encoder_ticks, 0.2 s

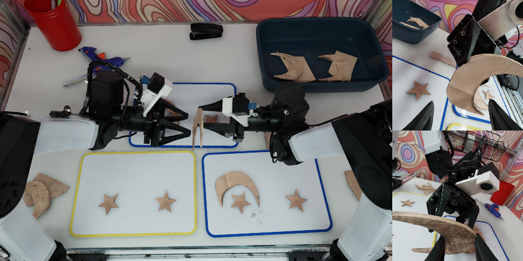R joints 22 111 39 68 -64 -19, 310 -18 145, 8 100 -3, 96 -7 28, 36. L joints -20 107 47 27 68 5, 308 30 113, -1 -98 -21, -89 -8 45, 67. Camera -11 -3 718, 45 0 -89, -1 -100 -1
2297,3309,2493,2817,1322,1828,36,1821,3268,2577,2350,2824,2108,67

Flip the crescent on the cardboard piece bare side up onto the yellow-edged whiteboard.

2297,3309,2493,2817,1322,1828,26,1820,3262,2577,2346,2821,2113,68
